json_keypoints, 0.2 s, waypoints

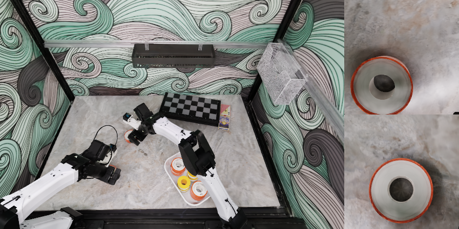R 428 117 63, 25 52 -82, 88 -47 -2, 91. L 214 214 70, 29 -10 -95, -35 -94 -1, 92. Camera -131 -65 888, 64 0 -77, 0 -100 1
{"right": {"points": [397.9, 55.0, 160.7, 379.1, 143.3, 64.1, 477.4, 91.2, 61.4]}, "left": {"points": [179.0, 225.9, 184.0, 194.6, 161.9, 69.2, 233.9, 266.3, 70.6]}}

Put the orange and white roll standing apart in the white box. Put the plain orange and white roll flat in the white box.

{"right": {"points": [398.1, 64.1, 156.0, 383.3, 152.7, 58.8, 480.7, 97.8, 58.3]}, "left": {"points": [179.1, 236.4, 184.4, 198.9, 170.7, 71.3, 236.0, 275.7, 71.6]}}
